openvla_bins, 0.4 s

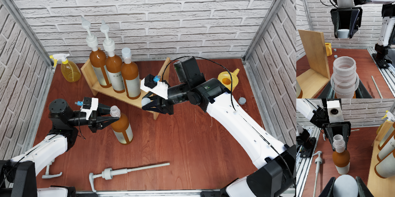R -7 15 679, -87 24 44, 4 -84 54, 31. L -120 59 720, 100 -10 2, 9 85 -52, 29. Camera 892, -3 -52 -86

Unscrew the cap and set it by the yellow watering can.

162 129 142 129 144 150 0 128 128 128 128 128 128 0
